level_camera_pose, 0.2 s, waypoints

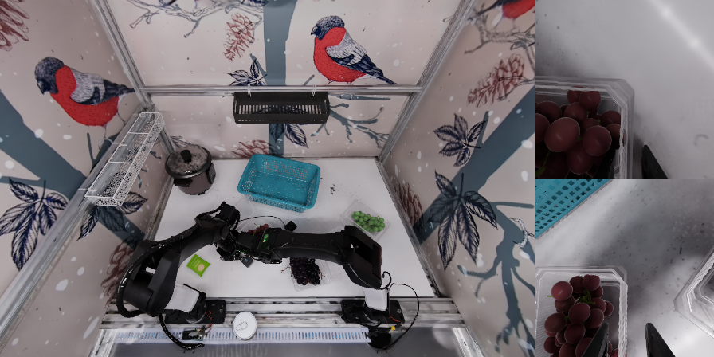R 19 805 349, 12 82 55, 69 33 -64, 28. L -110 841 320, 34 94 -3, -66 22 -72, 19. Camera 880, 0 77 64, 100 0 0
R505701337512582555569533436028 L473710330534594497434522428019

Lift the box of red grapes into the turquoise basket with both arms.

R505705340513582555569532436029 L473710330534594497434522428020
